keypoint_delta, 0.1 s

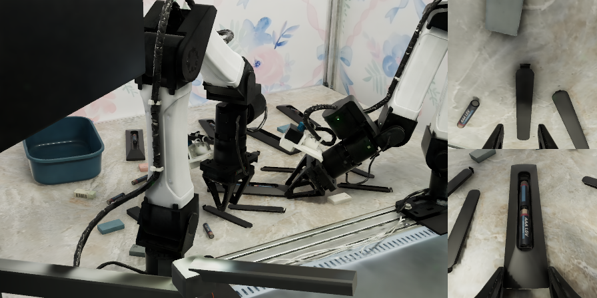R 150 625 1228, -78 62 10, 12 0 99, 43. L 15 599 1120, -3 100 0, 60 2 80, 31. Camera 639, 1 40 92, 100 -1 0

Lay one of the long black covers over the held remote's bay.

R500500500501500511499500489 L502499500507499505502501498
